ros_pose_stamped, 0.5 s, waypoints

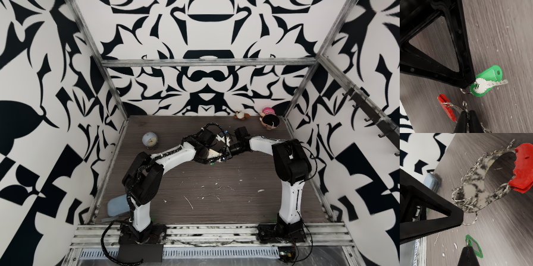R 356 -31 92, -12 90 -42, 61 -27 -74, 1. L 357 17 103, 40 -24 -88, -84 28 -46, 1. Camera -116 62 885, 62 -1 -78, -1 -100 1
right_pose: {position: {x: 0.3556, y: -0.0311, z: 0.0920}, orientation: {x: -0.786, y: -0.305, z: -0.126, w: 0.523}}
right_gripper: {position: 0.0008}
left_pose: {position: {x: 0.3569, y: 0.0173, z: 0.1033}, orientation: {x: -0.559, y: 0.794, z: -0.221, w: 0.096}}
left_gripper: {position: 0.0014}

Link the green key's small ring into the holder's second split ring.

right_pose: {position: {x: 0.3573, y: -0.0267, z: 0.0927}, orientation: {x: -0.785, y: -0.308, z: -0.130, w: 0.522}}
right_gripper: {position: 0.0000}
left_pose: {position: {x: 0.3558, y: 0.0170, z: 0.1024}, orientation: {x: -0.559, y: 0.795, z: -0.218, w: 0.094}}
left_gripper: {position: 0.0000}
